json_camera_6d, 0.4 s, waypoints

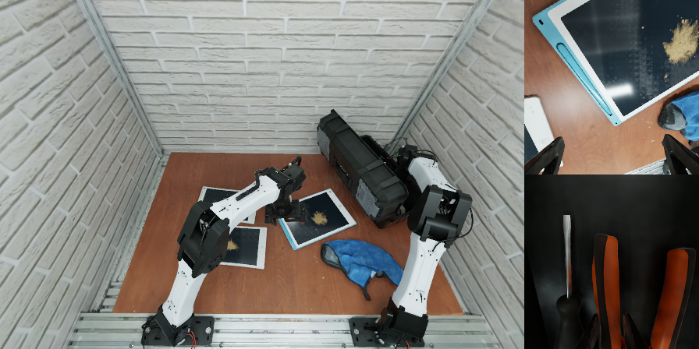R 499 71 933, -11 47 88, 96 -19 22, 22. L 93 169 777, 26 64 72, 96 -10 -25, 91. Camera 800, 1 -64 -77
{"right": {"position": [0.499, 0.071, 0.933], "rotation": [-0.264, -0.865, 0.427, 0.959, -0.186, 0.216], "gripper": 0.022}, "left": {"position": [0.093, 0.169, 0.777], "rotation": [0.086, -0.757, 0.648, 0.963, -0.104, -0.249], "gripper": 0.091}}

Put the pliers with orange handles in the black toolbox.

{"right": {"position": [0.506, 0.072, 0.946], "rotation": [-0.250, -0.883, 0.398, 0.965, -0.195, 0.174], "gripper": 0.000}, "left": {"position": [0.093, 0.169, 0.777], "rotation": [0.086, -0.757, 0.648, 0.963, -0.104, -0.249], "gripper": 0.092}}
